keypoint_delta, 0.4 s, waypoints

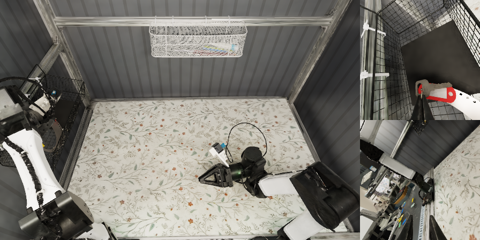R 73 710 310, -97 1 -23, -14 79 60, 23. L -479 542 466, -33 63 70, 73 64 -23, 2. Camera 884, -1 77 63, 100 1 0

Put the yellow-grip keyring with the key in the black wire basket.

R500500500501496497499504503 L499500502496491505503497503
